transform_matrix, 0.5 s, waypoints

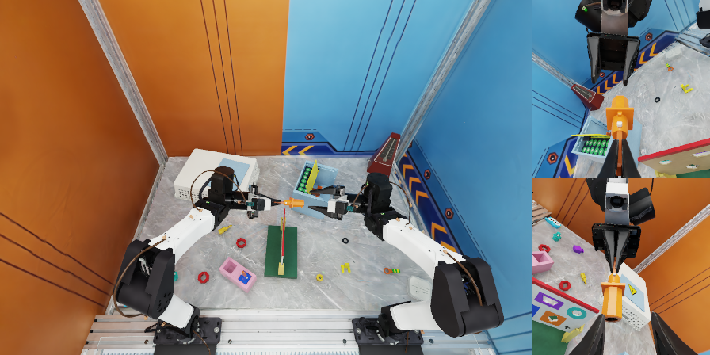R 309 -81 273, 17 98 -9, 72 -6 69, 45. L 310 32 257, 7 -98 -18, -78 6 -62, 5. Camera -127 61 900, 64 0 -77, 0 -100 0
right matrix: -0.672 0.720 0.171 0.309 0.185 -0.060 0.981 -0.081 0.717 0.691 -0.093 0.273; gripper: 0.045
left matrix: -0.624 -0.779 0.065 0.310 -0.180 0.061 -0.982 0.032 0.761 -0.624 -0.178 0.257; gripper: 0.005

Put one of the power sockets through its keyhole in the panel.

right matrix: -0.674 0.719 0.171 0.309 0.186 -0.060 0.981 -0.081 0.716 0.692 -0.093 0.273; gripper: 0.046
left matrix: -0.687 -0.724 0.058 0.313 -0.141 0.055 -0.988 0.032 0.713 -0.687 -0.140 0.276; gripper: 0.000
